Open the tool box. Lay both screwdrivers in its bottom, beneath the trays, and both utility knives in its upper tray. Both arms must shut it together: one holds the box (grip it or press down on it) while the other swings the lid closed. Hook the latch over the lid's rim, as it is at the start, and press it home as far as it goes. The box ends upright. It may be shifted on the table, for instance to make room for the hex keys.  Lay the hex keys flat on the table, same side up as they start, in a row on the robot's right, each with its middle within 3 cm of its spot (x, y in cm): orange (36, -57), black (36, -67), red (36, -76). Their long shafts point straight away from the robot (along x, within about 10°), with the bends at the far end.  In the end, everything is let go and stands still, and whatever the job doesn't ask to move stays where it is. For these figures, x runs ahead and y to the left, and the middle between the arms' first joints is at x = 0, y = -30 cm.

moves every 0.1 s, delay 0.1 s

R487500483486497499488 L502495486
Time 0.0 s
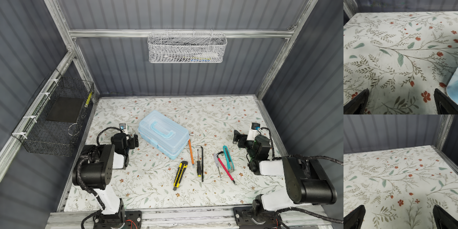C551 R599699380502532595600507495090 L436715382488548587599504512090

R474499466472494497488 L504490471
R463495453461491496481 L512484461501506500500
R462501446453491495487 L519476463503512499500
R466528436443493494483 L531477468503521498493
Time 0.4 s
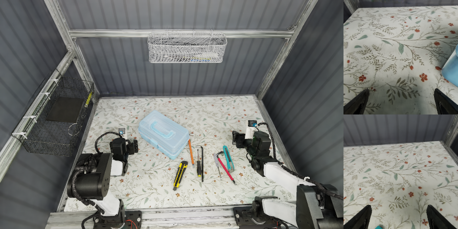C551 R590691374495545589600506503070 L437713372489549586599504511090

R469544426438494492489 L541484469501529498493
R478550429446496493489 L548489468500536498491
R488554438456498493494 L552492467499539498495
R499558455471501495500 L554492465499541498493
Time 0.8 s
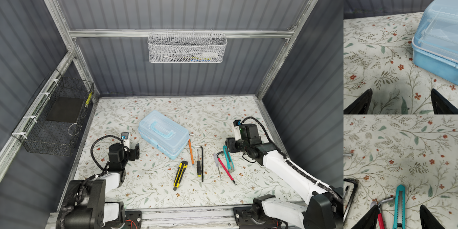C551 R577699360490581557599503513052 L447707363511546588599502486080

R503554473483502496500 L554492464499541497495
R503536485492502498500 L551496470499537497495
R502517495497502499500 L547501476498532497500
R499501502 L534501484499523498500
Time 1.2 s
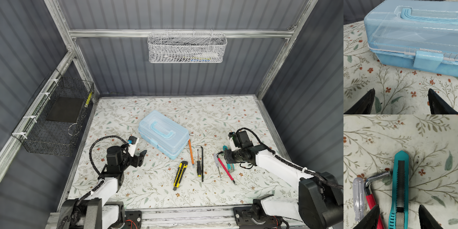C551 R578714350495592539599501512051 L460704356541545579589500453073

R499498502 L522498491500515498500
L512494496502509499500
R501500498 L509493499502506499500
R501500498 L507493500502505499500
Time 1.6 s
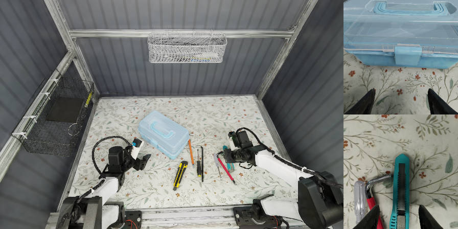C551 R577714351494591540599501511051 L466706352551547572582498443072

R501500498 L507493500502504498500
R501500498 L506493501502503499500
R501501498 L504493502502502499500
R500500498 L502494503
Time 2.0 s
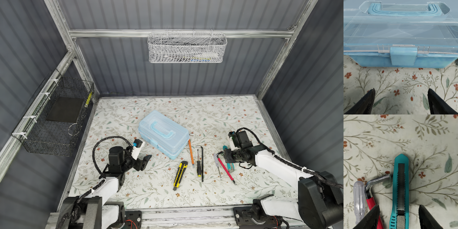C551 R578714351495591540599501511051 L467706352554546571580498441072

L500495503
L499497502
L499498501
L499499501
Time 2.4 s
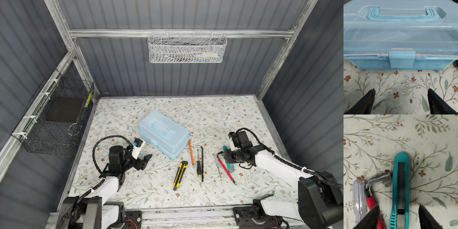C551 R578715351495592540599501511051 L468705352555545571580498440072

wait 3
R500504501 L506503509
R501509501 L513508517
R501514501501501500500 L517511523
R502518501 L515508526502497500500
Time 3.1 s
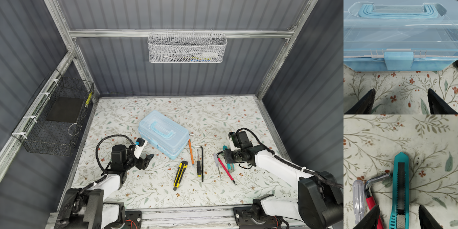C551 R578715351495592540599501511051 L471708354557547568578497437072

R502520501 L511502527505495500500
R501519503500502500500 L509500527505495500500
R501514503 L508502525505495500500
R501509503 L508504524504495500500
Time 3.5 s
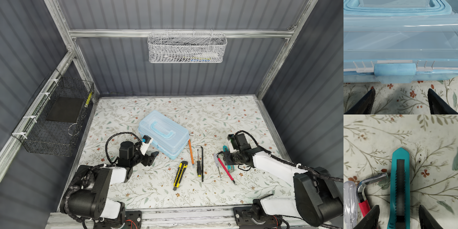C551 R578720350496592539600500510051 L476711360557547568578497437072

R501506502 L504502517503496500500
R502505501 L500499511503496499500
R502506499 L497497507503496499500
R502506498 L497499505502497500500
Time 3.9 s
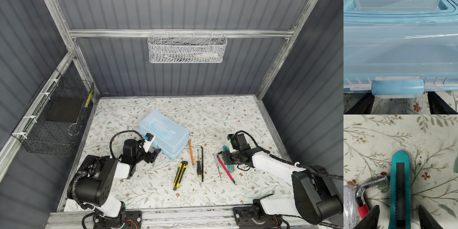C551 R578720351496591540600501509051 L478712364556546569578498438072

R501506498 L497501503500497500500
R501504499 L497502503500497500500
L497502502
L498502501
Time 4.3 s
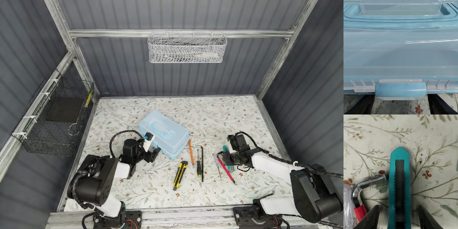C551 R578722351496592540600501509051 L478711365555545570579498439072

hold
hold
hold
hold
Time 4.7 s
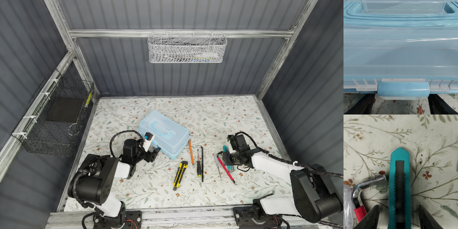C551 R578722351496592540600501509051 L477712365554545571580498440072

hold
hold
R500500500500500500460 L500501499500500500463
R500500500500500500460 L500501499500500500463
R500500500500500500469 L500501498499500500482
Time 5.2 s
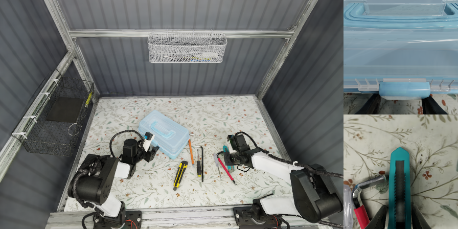C551 R578722351496592540600501509030 L477711366554544571580499440050

R500500500500500500472 L500502498499500501490
R500500500500500500472 L500502498499500501490
R500500500500500500472 L500502498499500501490
L500502498
L500502498
L500502498
L499501499
L499502498
L500502498
L499502499
L499502499
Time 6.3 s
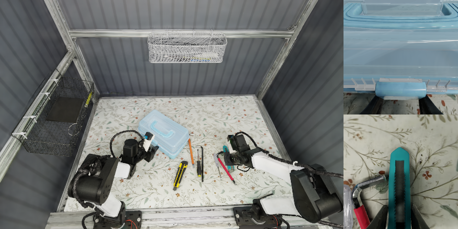C551 R578722351496592540600501509029 L478711366554544572580499440046

L500501499
L499501499
L499501499
hold
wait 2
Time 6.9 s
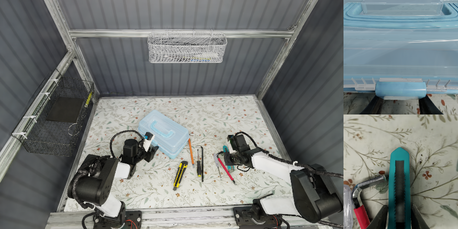C551 R578722351496592540600501509029 L477711365554545571580499440046

hold
R500479500 L493501500500504500490
R499459500 L485501500500507500490
R483448494501502500490 L480501498500511500490
R466445490502505501490 L478501498499513500490
R448466477499508500490 L479501497499514500490
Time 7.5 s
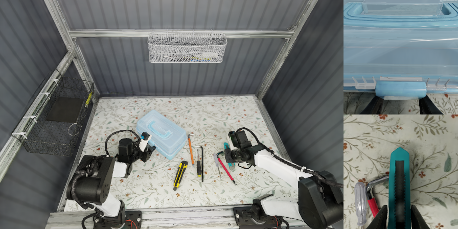C551 R575712351496591542600501509029 L473711365558544569577498436046

R443484469497514499490 L481501495499515500490
R442495469497519499490 L483501494500516500490
R443496473499522499490 L483501494500517499490
R442493477501524500490 L491501495500514499490
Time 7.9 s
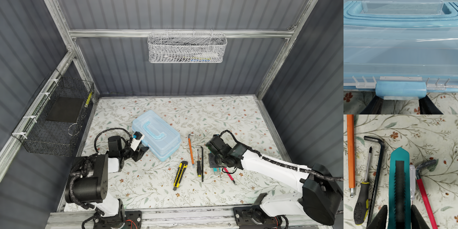C551 R552707340497592538600500507029 L464711365564546562570498429046

R440490479503524500490 L499501496501510498490
R440490479503523500490 L505501496501507498490
R441492478503522499490 L506500497501506498490
R443493476503521498490 L506500497501506498490
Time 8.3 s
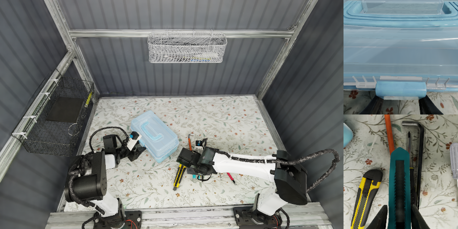C551 R528707332502592538600501492029 L461711364567546558567498425046

R444493475503521497490 L505500497501506498490
R446494475502520497490 L505500498501505498490
R450495476502519496490 L504500499500503498490
R462506481502515494490 L502500499
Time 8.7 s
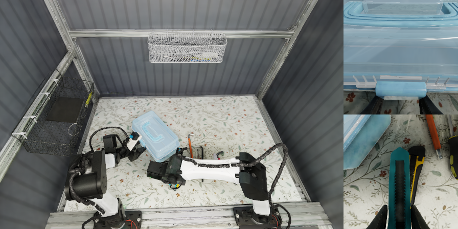C551 R502707323506592538597504476029 L462711364570545556563498423046

R472517485501512493490
R490528491501508492490
R498532497501506492490
R505527500501503493490
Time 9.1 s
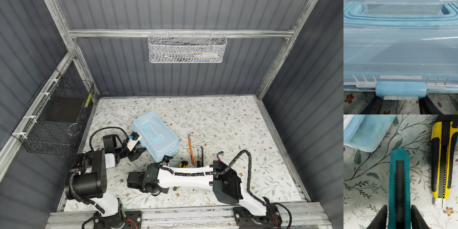C551 R489715318511592537594503466029 L463711364570544556563498422046

R503521501502502496490
R502510501
R504504501
R506502501502500496490
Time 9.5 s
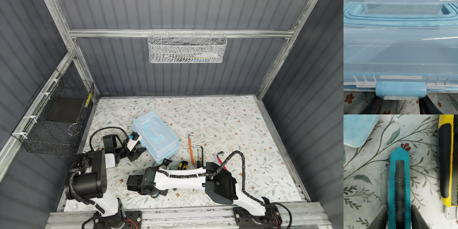C551 R489721318513592537593502464029 L463711364570544556563498422046

R507502500501499496490
R507502500501499496490
R507502500501499496490
R506502499500499496490
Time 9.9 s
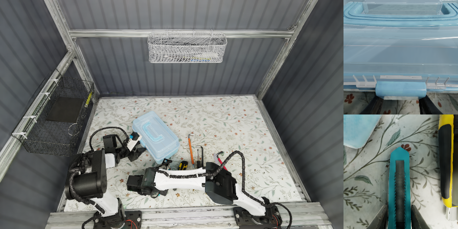C551 R489721318513592538593502464029 L463711364570544556563498422046

R506502499500500496490
R506502499500500497490
R505502499
R504502500
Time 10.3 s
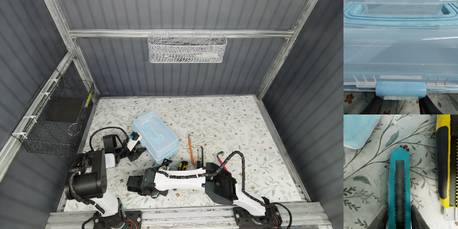C551 R490721318514591539593501464029 L463711364570544556563498422046

R503502500
R502502500
R502502500
R501502500
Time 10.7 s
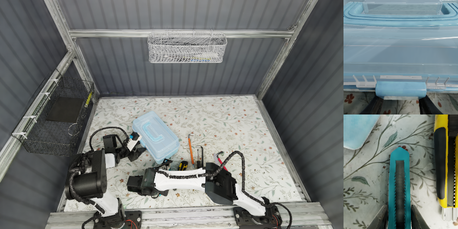C551 R490721318515591539593500464029 L463711364570544556563498422046

R501502500
R501502500
R501502500
R501502500
hold
R501502500499500499514
R500502500499500500511
R500501500499500500510
R497500499
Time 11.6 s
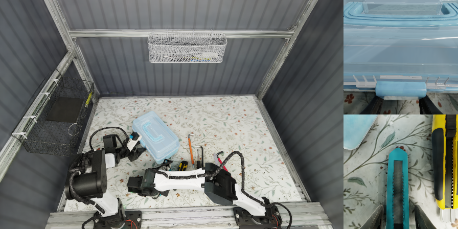C551 R491722318516590539593499464040 L463711364570544556563498422046

R497500499
R497500499
R497483499
R497466498
R496445499501500508500
R493428500503500515500
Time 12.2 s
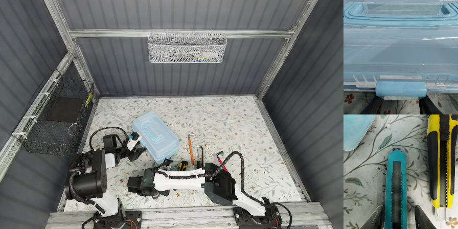C551 R492720318519590539593496464040 L463711364570544556563498422046

R493415507507495521500
R492401515510490525500
R491409531513477521505
R487423546515467516505
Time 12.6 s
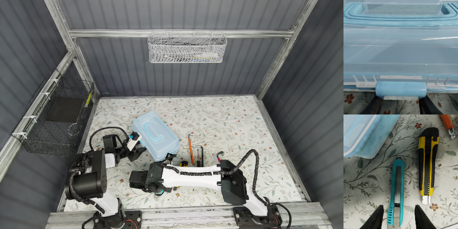C551 R493703318507590542595507470041 L463711364570544556563498422046

R488443557517460508507
R485452562518457504505
R482453560519454503507
R478449556519452504505
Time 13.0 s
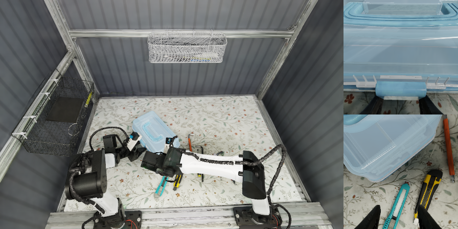C551 R496695334493587548600506504049 L463711364570544556563498422046

R477447551518453506506
R476447547518454508500
R475459536516461509500
R473468531516468512500
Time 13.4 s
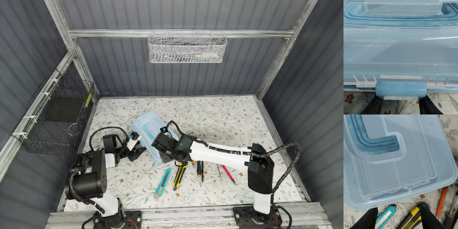C551 R497694348480586547590496544056 L462711364570544556563498423046

R471472525514479515500 L501501498
R470471521513488518500 L501501498
R469469519512494520500 L502501498
R470471518512497520500 L502501497
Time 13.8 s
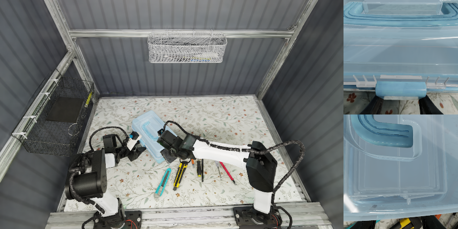C551 R497701350474587543578492562056 L462711364569545557564498423046

R471466518511498520500 L501500497496501505490
R471462518510499520500 L500500496492502510490
R472462518510499519500 L500500495489502514490
R474462517509500518500 L499499492487501517490
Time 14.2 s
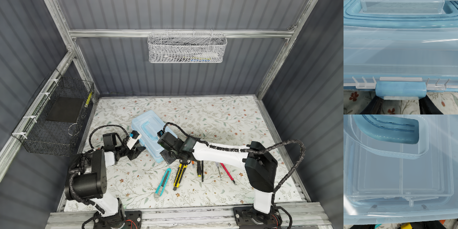C551 R496702351471585544577493563056 L461711365567550555564498423046

R475462516508500517500 L498498489487501517490
R476463516508500517500 L497497488487501516490
R476463515508500517500 L497494487492501510490
R476464515508500517500 L497492487496502505490
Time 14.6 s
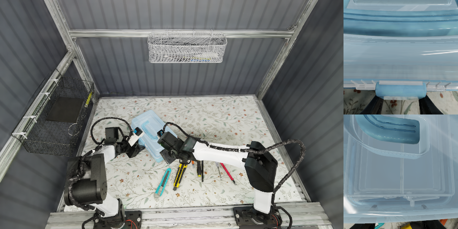C551 R496702351470584545577493564056 L460711365559565548564498423046

R478465514508500516500 L499493488498502502490
R479465514508501515500 L502494490500503501490
R481466514508501514500 L504494491505504494490
R482468514508502513500 L504494491510504488490
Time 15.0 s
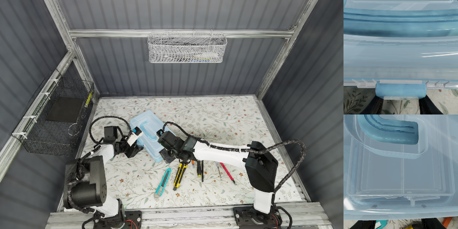C551 R494701351467584544576496565056 L458710364556568547566498425046

R484471514508502512500 L505495491515504483490
R485473513507502511500 L509494491517505480490
R488475512507502510500 L511494493518506479490
R489479511506502508500 L513495494519507478490
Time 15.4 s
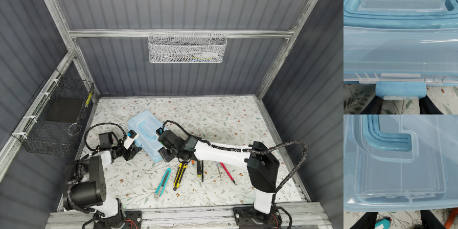C551 R493698352463581545576498565056 L456710363562554557568498427046

R490483510505502507500 L514494494515508483490
R492486509504502506500 L514493492510507489490
R493488508504502505500 L514492491505507494490
R494491506503502504500 L514493490504508496490
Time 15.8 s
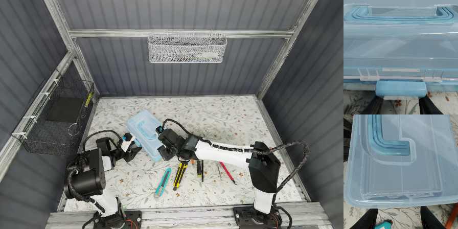C551 R491695353461579547576499565056 L456711364568538563569497428046

R494493505503501503500 L515494489505509497490
R494494504502501503500 L515495488505509497490
R495495504502501503500 L515495488505509497490
R495495503502501503500 L515495488505509497490
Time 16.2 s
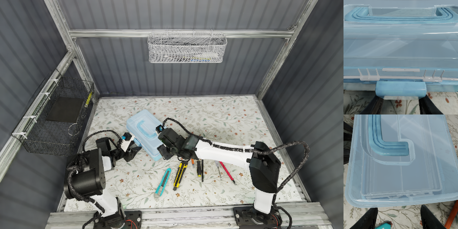C551 R491694354461578548577499564056 L455710365567537564570496428046

R495496503501501503500 L515496488505510498490
R495497502 L515496488505510498490
R495497502 L515496488505510498490
R502497494 L515496488505510498490
R509496487 L516496488505510498490
R515496479 L516496488505510498490
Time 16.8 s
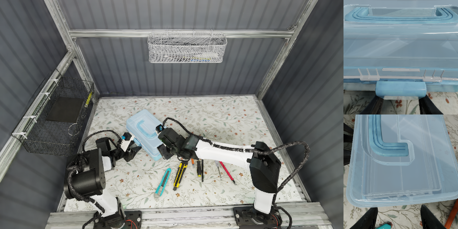C551 R491693354459577550577500564056 L455710365567537564570496429046

R522504472 L515496488505510498490
R533518469495504493500 L513495490505509498490
R545535465488508487500 L506495497503504499490
R554546471482516483492 L498496503
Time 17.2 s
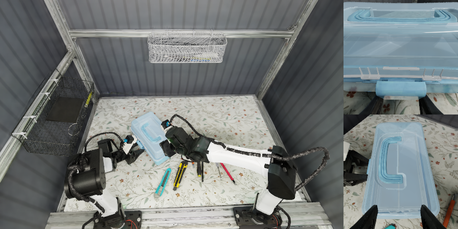C551 R494681353452566558580507559056 L460710360575534558562497422046

R562551477478522480492 L495497505501497501490
R568554481475526479489 L495497505503497499490
R572552482474528478493 L495496505504497497490
R574550489475528479491 L496496505505497495490
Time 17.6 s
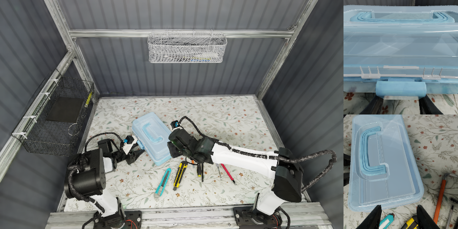C551 R504684353465573558591512540044 L461709360576532557561497421046

R574552491475527479495 L496495505505498494490
R568563497478519480500 L496494505505498496490
R560571500480512480500 L496493505504498497490
R546580498482504480500 L496494505503498499490
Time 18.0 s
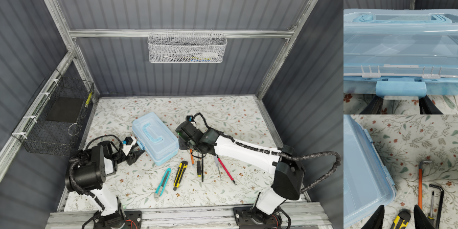C551 R518687361481579558598515512038 L461709360577526558561497421046

R535588493482499481500 L495496505502497500490
R521587485482496482500 L495499504500497500490
R513582480483494484500 L495500504500497500490
R511567474484493485500 L495501504500497501490
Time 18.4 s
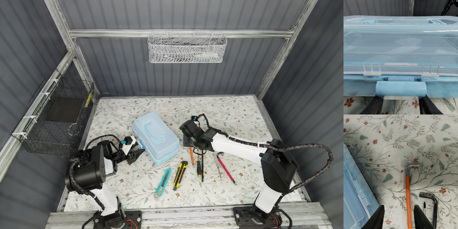C551 R524700369488581557599512504038 L461708361578524558560498420046

R515556469484493485500 L495502503500497501490
R518547467483494485500 L496501503500497501490
R520546466483494485500 L496501503500497502490
R521547464482494484500 L497501503
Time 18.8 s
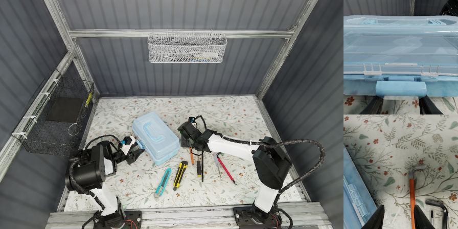C551 R522704370487580558599513505038 L461708361578523559561497421046

R522543467483495484500 L498501503
R520532473486497487500 L498501503
R516518479490498490500 L499501502
R512509484493499493500
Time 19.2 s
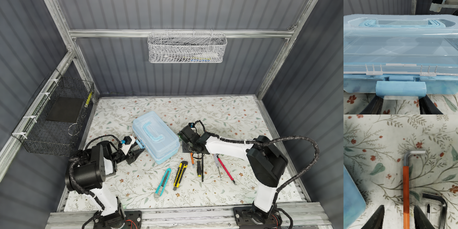C551 R525714365492587550600505507038 L460708361576524560562497422046

R509505489495499495500
R508503492497500496500
R506502496498500497500
R504500498
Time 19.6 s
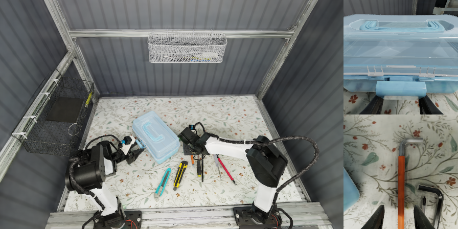C551 R527715362496589545600501509038 L460708361576524560563498422046

hold
R500498501
R499498502
R499498502
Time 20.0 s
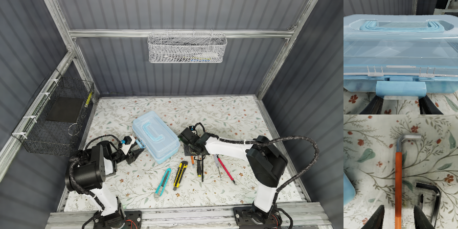C551 R528716361497590544600499509038 L460708361576524560563498422046

R499498502
R499498502
R499498502
R499498502
R499498502
R499498502
R499498502
R499498502
R499501501
R499504501
R500507500
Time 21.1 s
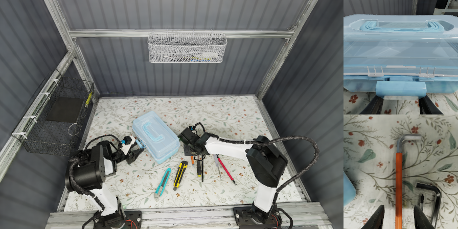C551 R528716362496589544600500509038 L460708361576525560563498422046

R501511499
R503513497
R503514497
R503515497
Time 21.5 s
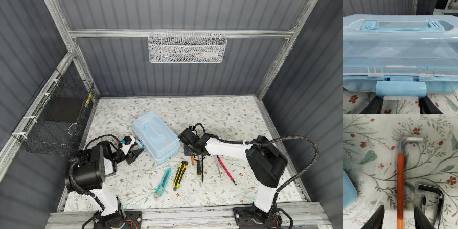C551 R527716362495589546600501509038 L460708361576525560563498422046

R503517497
R503519497
R503518496
R503517497
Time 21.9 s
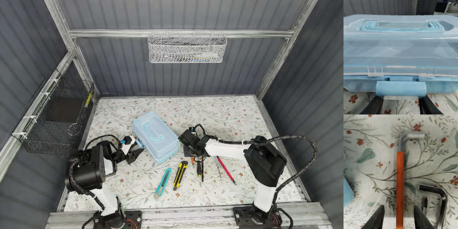C551 R527719362495589546600501509038 L460708361576525560563498422046

R503517497
R503517497
R504519496
R504517496
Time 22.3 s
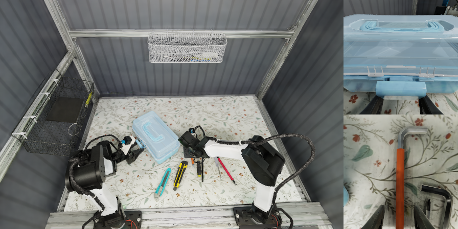C551 R528721361495589546600501509037 L460708361576525560563498422046

R503514497
R504513496
R505513496498501498500
R505513495497501498500
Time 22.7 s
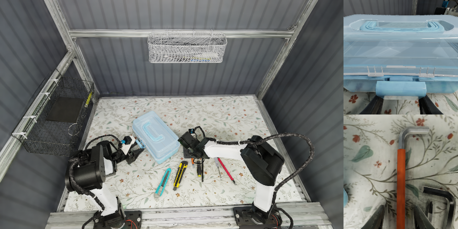C551 R527722362494588547600502509037 L460708361576525560563498422046

R505513495497501498500
R505513494497500498500
R500500500500500500500
hold
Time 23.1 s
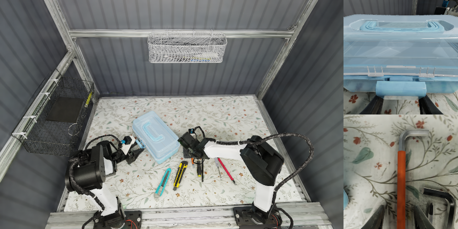C551 R527722362495587549600501509037 L460708361576525560563498422046

hold
hold
R500501499499500500462
R500501499499500500462
